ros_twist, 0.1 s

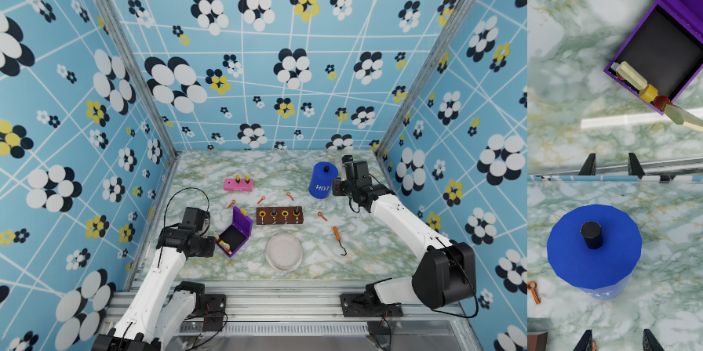R 397 -235 188, 71 1 -70, 1 -100 0, 36. L 168 275 112, 27 -6 -96, -9 -99 4, 24. Camera -116 65 884, 62 0 -78, 0 -100 -1

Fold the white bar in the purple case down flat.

right_twist: {linear: {x: 0.000, y: 0.000, z: 0.000}, angular: {x: 0.00, y: 0.00, z: 0.00}}
right_gripper: {position: 0.037}
left_twist: {linear: {x: 0.012, y: -0.009, z: -0.024}, angular: {x: -0.29, y: -0.68, z: -0.93}}
left_gripper: {position: 0.025}
